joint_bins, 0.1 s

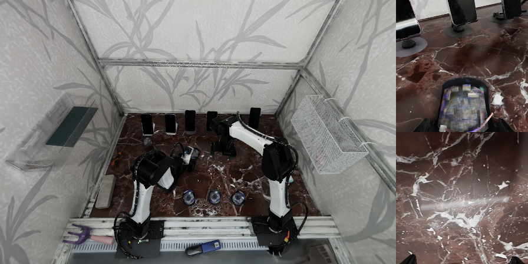R joints 32 119 101 -76 -4 42, 320 -92 88, -9 2 -100, -17 -98 -1, 84. L joints -32 119 28 73 0 1, 364 70 30, 80 -51 -31, -54 -84 -1, 63. Camera -122 76 854, 63 -5 -78, -4 -100 3

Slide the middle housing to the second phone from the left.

128 124 121 131 129 119 226 135 128 128 128 128 128 158
